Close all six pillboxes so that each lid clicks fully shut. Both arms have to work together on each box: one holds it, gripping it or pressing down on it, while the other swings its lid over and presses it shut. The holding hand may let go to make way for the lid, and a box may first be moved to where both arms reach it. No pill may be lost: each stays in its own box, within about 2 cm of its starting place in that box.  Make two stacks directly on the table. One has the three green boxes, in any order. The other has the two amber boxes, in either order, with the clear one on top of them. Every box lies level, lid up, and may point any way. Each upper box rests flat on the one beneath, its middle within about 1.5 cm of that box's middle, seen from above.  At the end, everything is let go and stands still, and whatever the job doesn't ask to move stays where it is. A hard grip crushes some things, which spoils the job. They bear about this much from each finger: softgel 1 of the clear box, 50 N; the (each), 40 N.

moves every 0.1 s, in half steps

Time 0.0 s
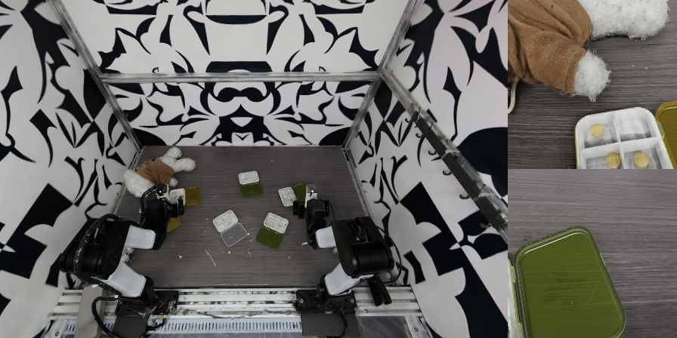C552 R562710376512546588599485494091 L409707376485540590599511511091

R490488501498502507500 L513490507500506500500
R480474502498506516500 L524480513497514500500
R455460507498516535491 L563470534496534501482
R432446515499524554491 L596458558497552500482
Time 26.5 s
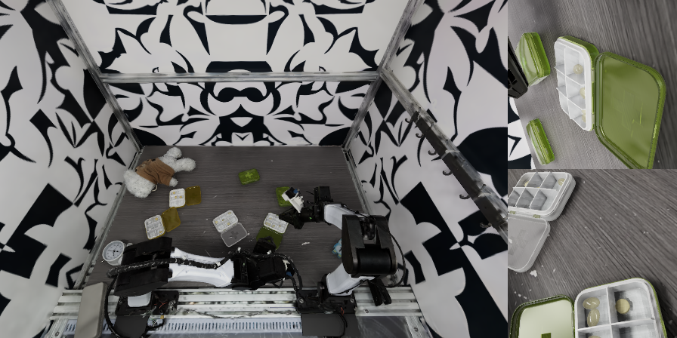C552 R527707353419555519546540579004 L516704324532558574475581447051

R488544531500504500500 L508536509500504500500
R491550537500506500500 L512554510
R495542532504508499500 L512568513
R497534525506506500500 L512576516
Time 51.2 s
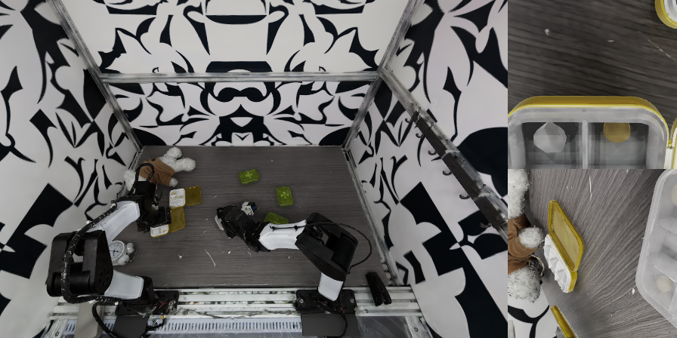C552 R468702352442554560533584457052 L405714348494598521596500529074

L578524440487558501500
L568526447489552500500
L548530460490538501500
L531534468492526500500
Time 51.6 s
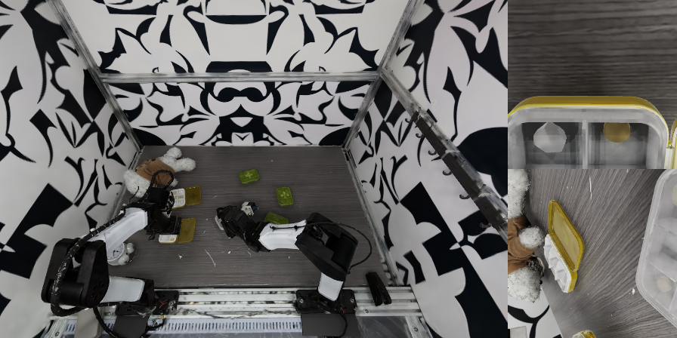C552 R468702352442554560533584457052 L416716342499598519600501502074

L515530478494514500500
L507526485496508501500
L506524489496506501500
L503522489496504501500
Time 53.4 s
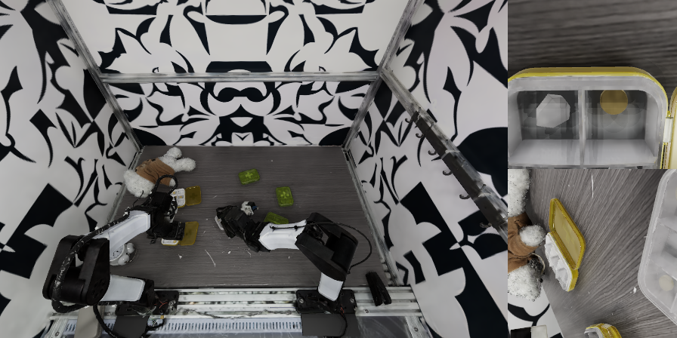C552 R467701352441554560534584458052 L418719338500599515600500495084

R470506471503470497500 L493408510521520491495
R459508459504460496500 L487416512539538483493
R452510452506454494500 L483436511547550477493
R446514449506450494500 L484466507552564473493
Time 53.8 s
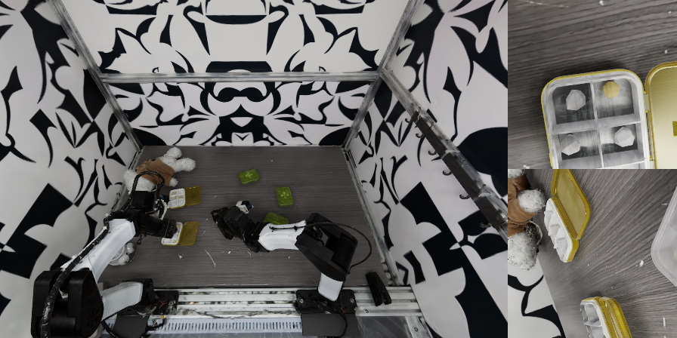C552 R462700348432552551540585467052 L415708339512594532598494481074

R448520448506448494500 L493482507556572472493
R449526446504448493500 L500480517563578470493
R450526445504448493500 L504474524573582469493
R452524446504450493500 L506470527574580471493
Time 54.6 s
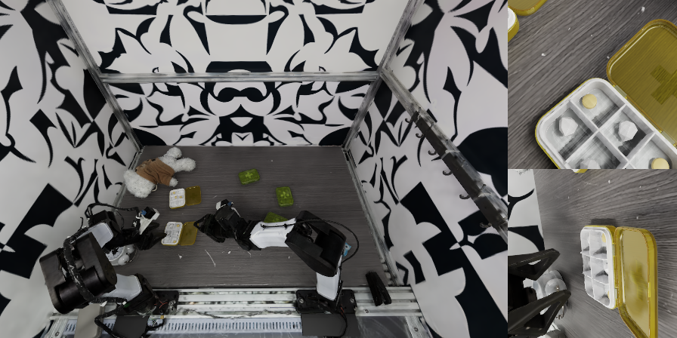C552 R449700338418550526550586492052 L410710340560564548568491427055

R492532472496480490500 L505462514537528490493
R498532477495486491500 L507468507526516492493
R499532482495490491500 L506472506516508493493
R500532486493492493500 L504476504510502493493
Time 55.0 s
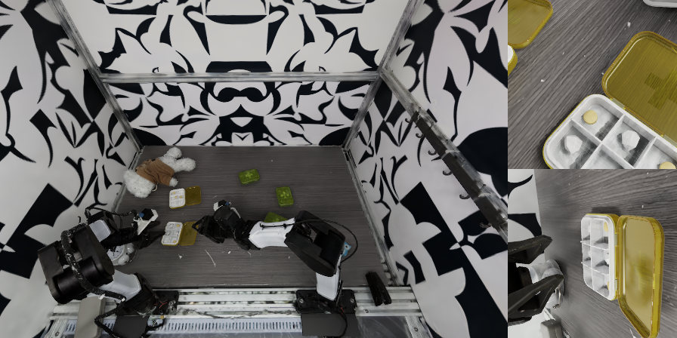C552 R448700336417551523551586495052 L411708341565558549560499420045

R502532487493494493500 L503478506507500493493
R502530487493494493500 L503480506506498492493
R503526489494494494500 L500482506504498493493
R502516493497496497500 L498486504504498496493
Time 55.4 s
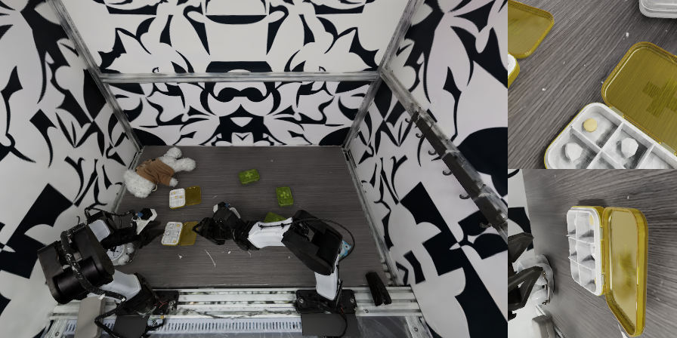C552 R448703335418554520554584494052 L411706341567555550560499420035

R502506496 L500492503501500499493
L500496500500500500493
L500498500500500500493
L500500500500500500493
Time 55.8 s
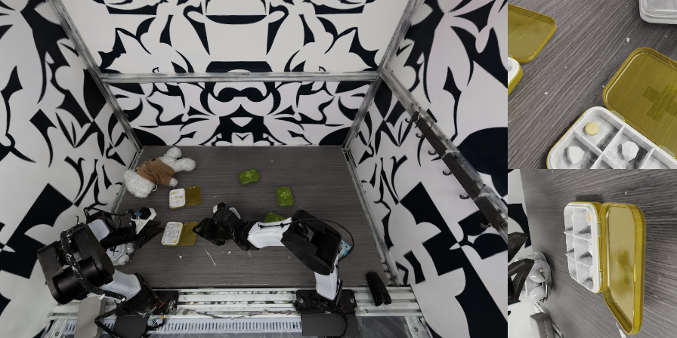C552 R448704334418554519554584495052 L411706342567554550560499420025

L500500500501500501493
L500500500501500501493
L499500501501500501493
L500502500499500501493
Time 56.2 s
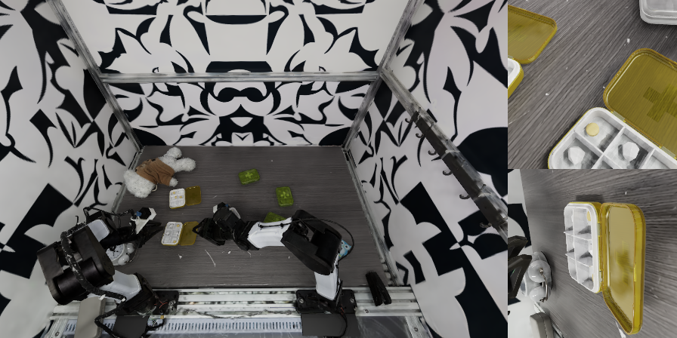C552 R448704334418554519554584495052 L411705342567554551560499420017

L500502500499500501493
L500502500499500501494
L500502500499500501495
hold
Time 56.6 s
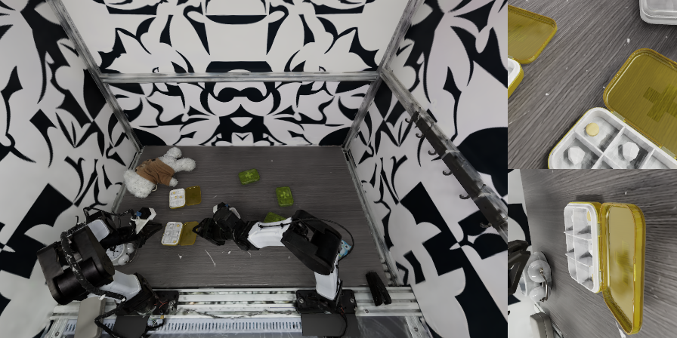C552 R448704334418554519554584495052 L411705342567554551560499420005

hold
hold
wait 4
R496510504 L510516510
R490520507 L522530523
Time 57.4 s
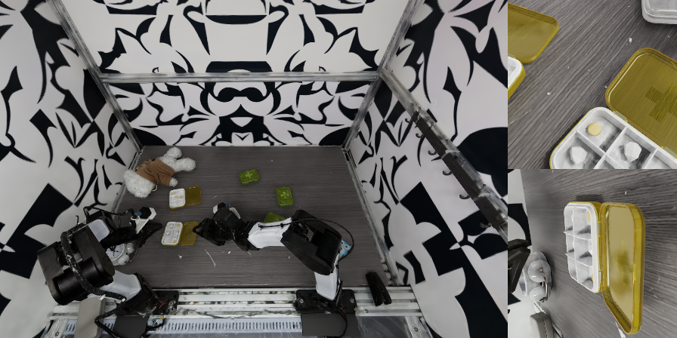C552 R448704334418554519554584495052 L411705342567555551561499421004

R483538511499498499500 L530548529
R478552515 L529562530
R476548515 L515560527499494499500
R470532512503496506500 L505552523500494500500
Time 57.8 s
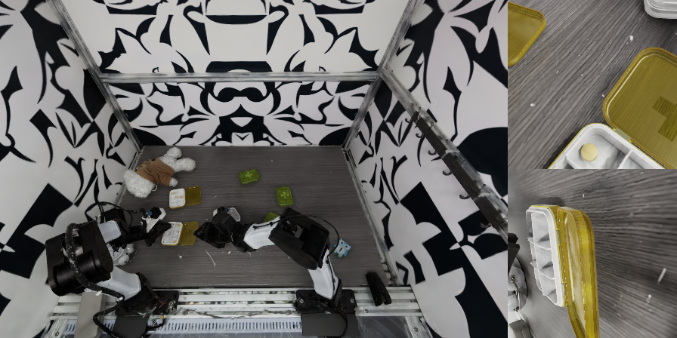C552 R447714335420557517557582493052 L417713346568555549560498420004

R472520508503496506500 L498538513499494501500
R474516505501496504500 L497532506
R480516502500498500500 L499534493491496503500
R487522498497498497500 L502536484487498504500
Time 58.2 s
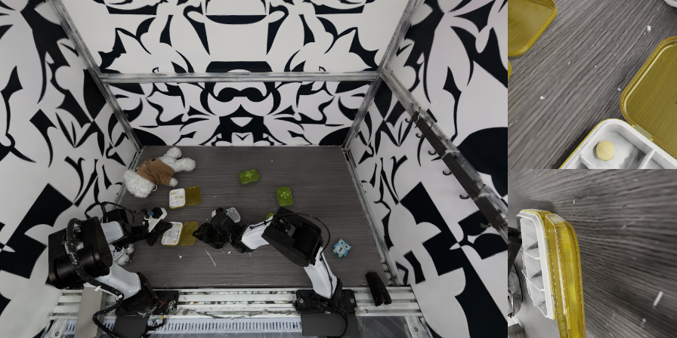C552 R445717336419556517556583494052 L416717347566556551562499421004

R489528494496498493500 L502536479486498505500
R488534490495498491500 L503536477484498504500
R482534490493498490500 L502540473483498505500
R476534489495498489500 L502542470480498505500
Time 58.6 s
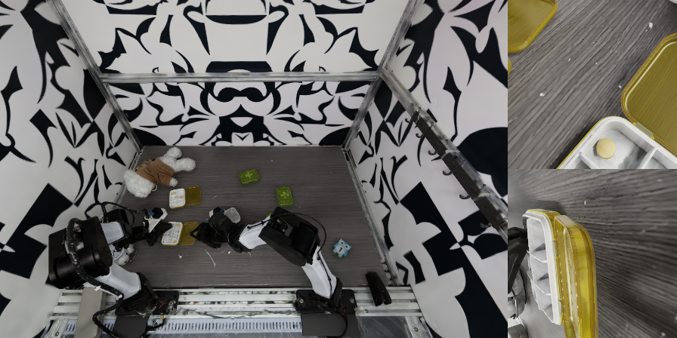C552 R442717336418555517555584495052 L415717347565556551562499422004

R475532491493500490500 L501546469479498507500
R473530492493500490500 L502548468479498507500
R475526497493502490500 L504546469480498505500
R473522501495504491500 L502542470480498505500
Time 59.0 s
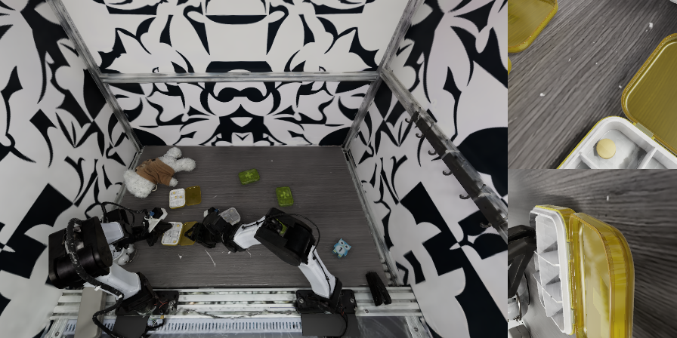C552 R437717335417554515554584496052 L415717347565556551562499422004

R473506504497504494500 L504540472482498504500
R470490506499504499500 L503538475483498505500
R473476506 L503536475484500504500
R474464508499504501500 L503534477486500502500
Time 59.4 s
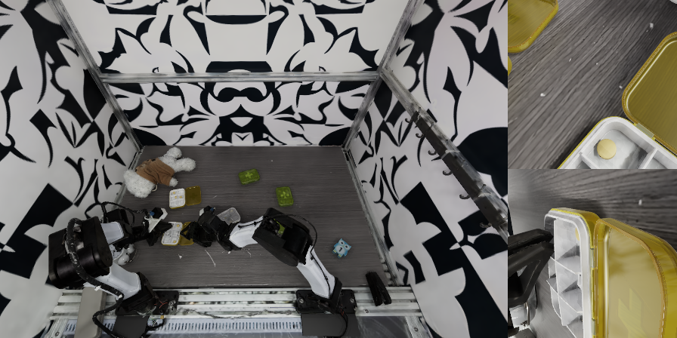C552 R433715336417554516554584497052 L415717347565556551562499422004

R474462505 L505530479486500502500
R474458502 L503528480489500503500
R469450502 L505528482489500503500
R466446502 L503524483490500501500
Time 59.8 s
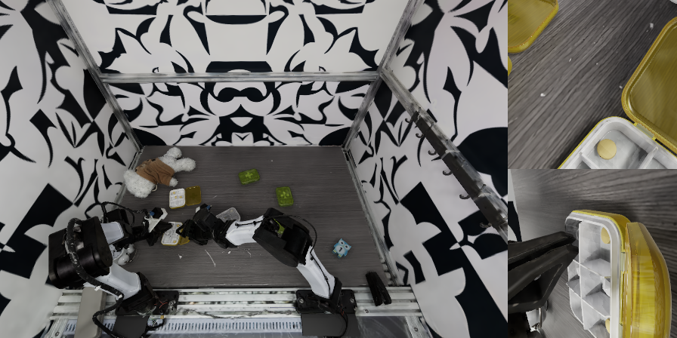C552 R430711336418555516555584496052 L415717347565556551562499422004

R459448503 L505522485490500501500
R453454503 L505520487493500501500
R458472502 L505518487494500500500
R466498499497504494500 L504516490
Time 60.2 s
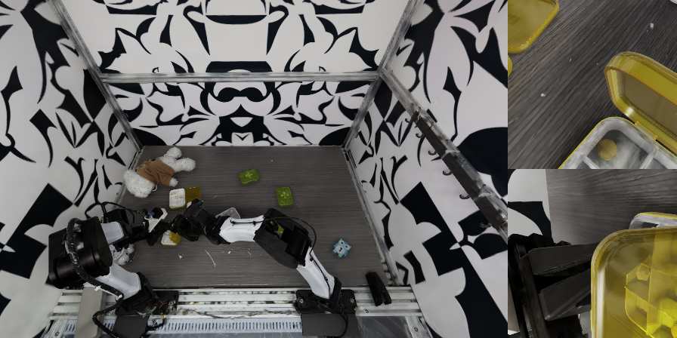C552 R422702337415551516551586498052 L415717348565556551562499422004

R480522499495504489500 L506494497502502496500
R489526500493504487500 L504474504509504495500
R490516501495504491500 L493452504506504494500
R490504501496504496500 L483430505506504494500
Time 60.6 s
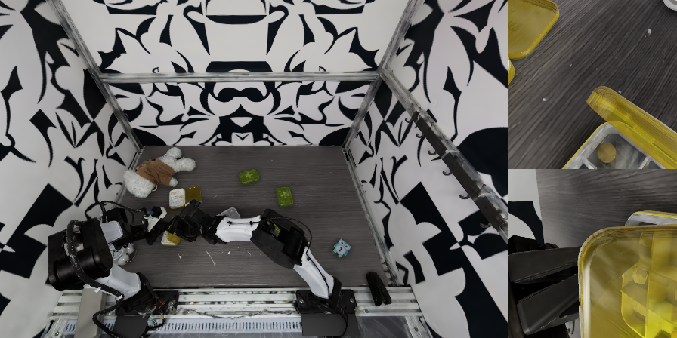C552 R421704337417554516554584497052 L415714348565556551562500421004

R487504501497504497500 L469424502504504496500
R486508500497504497500 L463432491500502494500
R480514499497504497500 L462450481496504493500
R475516499497504497500 L464462479493506493500
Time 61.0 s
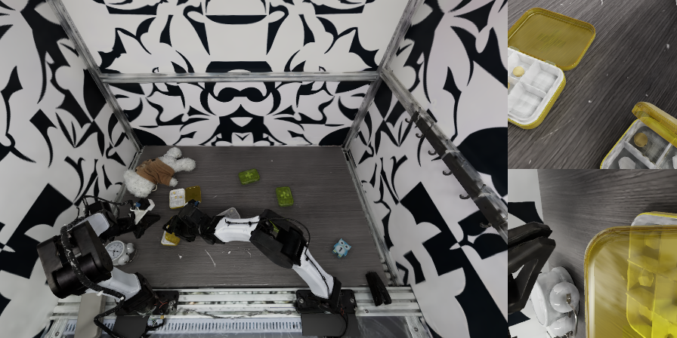C552 R419704337417554516554584497052 L406703350563556554563503423004

R465520501497504497500 L467474482495506491500
R459520500497504497500 L472484482493506490500
R456526500496504496500 L483494483495506489500
R458532499496504496500 L490498487496506490500
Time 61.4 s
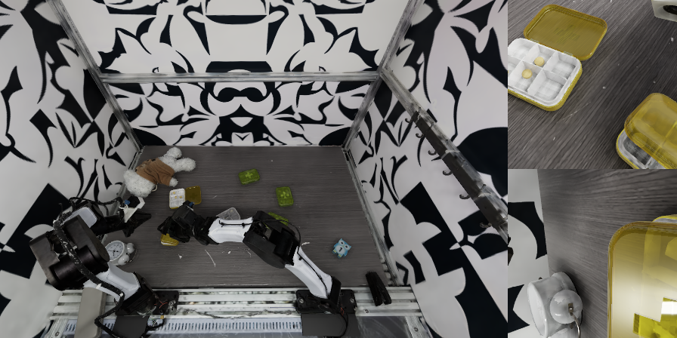C552 R413707337417554516554584497052 L399700350564556552562502422004

R482568495493504487500 L499502490497506491500
R504602493491504479500 L502502493499504493500
R529628487487506469500 L503500494500502494500
R546650481483506459500 L502500496500502494500
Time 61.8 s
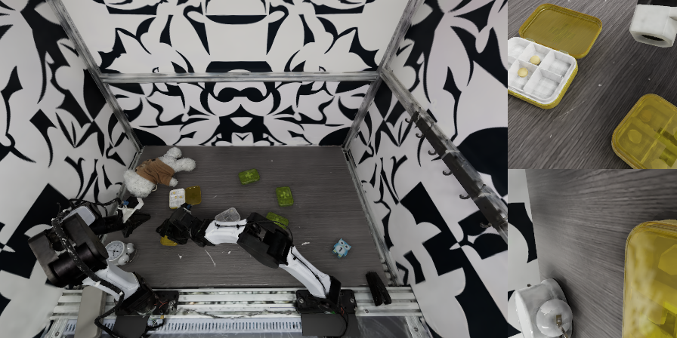C552 R411711337418554516554584497052 L399700349565556551561501421004

R530594488488504473500 L502502496500500494500
R513558493492504483500 L500502497500500494500
R501500499497504494500
R490442504501504507500
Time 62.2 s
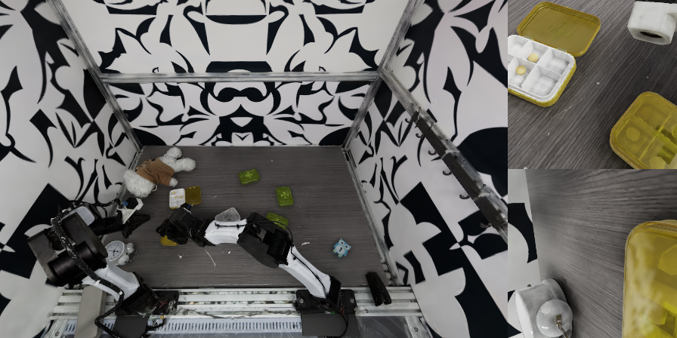C552 R411711337418554516554584496052 L399700348566556551561500421004

R507436502501504504500 L503498500
R525430501500504503500 L501496501
R535432499500504500500
R540442501
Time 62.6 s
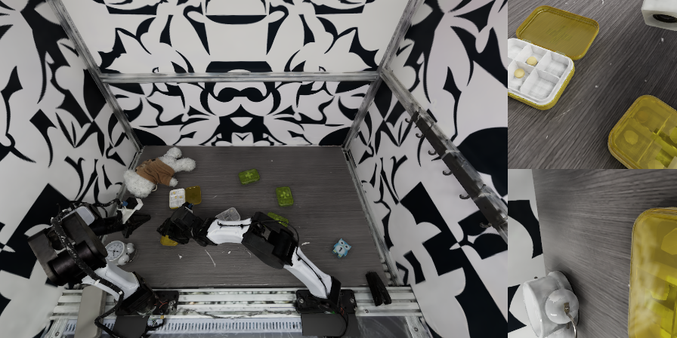C552 R414707336418555516555584496052 L399700348567554551561500421004

R525458503
R517476503
R508480509
R507476507
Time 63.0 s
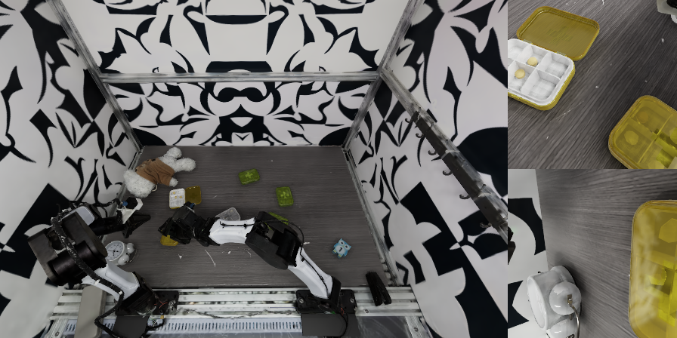C552 R416705335418555516555583496052 L399700349567554551561500421004

R505476509
R505476509
R504476507
R503476506
R500484503
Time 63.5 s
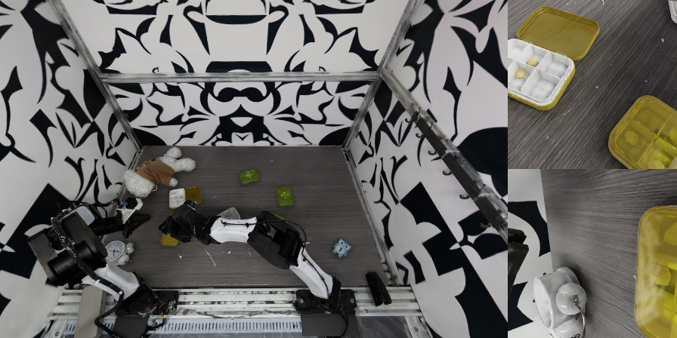C552 R416703336418555516555584496052 L399700349567554551561500421004

R500494500
hold
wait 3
R510492499 L507502507496490501500
R521480499 L511502514493482501500
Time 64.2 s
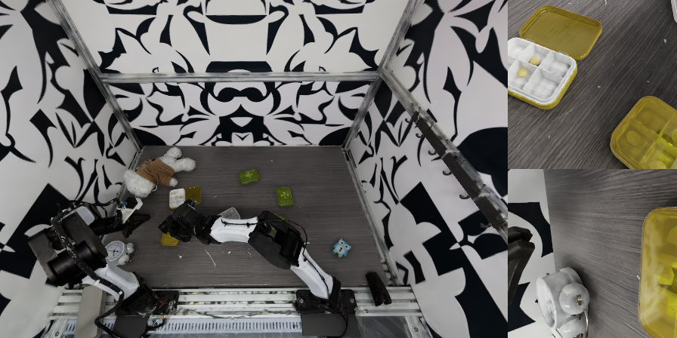C552 R416702336418554517555584496052 L399700349566554551562499421004

R558476500500504500500 L526506530487460504538
R590472502499508501500 L536508543481442509538
R619480506500512503500 L538512560476422512540
R627482509503514506500 L523512580474404513540
